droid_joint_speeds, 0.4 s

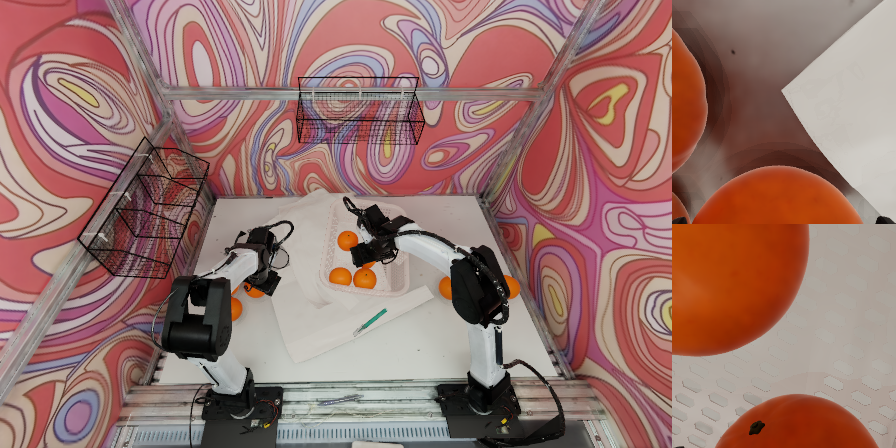R joints 33 120 95 -46 -2 13, 399 -43 69, 26 21 -94, 35 -93 -11, 86. L joints -7 97 59 -42 -14 17, 325 312 41, 18 22 -96, -33 -90 -27, 78. Camera -119 65 881, 63 -1 -77, -1 -100 0

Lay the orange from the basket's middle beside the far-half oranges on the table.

[0.00, 0.00, 0.00, 0.01, -0.01, 0.00, 0.15, 0.00, 0.00, 0.00, 0.00, 0.00, 0.00, 0.03]
